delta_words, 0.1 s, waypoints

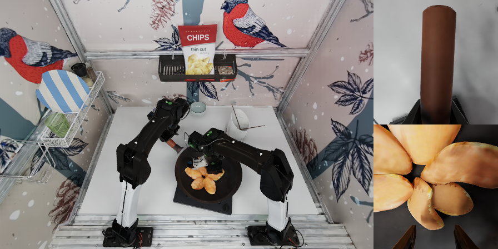R 127 772 382, 23 97 6, -4 -5 100, 47. L -115 701 509, -29 94 19, 59 2 81, 31. Camera 884, -1 77 64, 100 1 0

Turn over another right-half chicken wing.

R right 8 down 1 near 3 tipnear 1 ccw 4 tipright 5 open 1 L right 0 tipaway 0 close 7
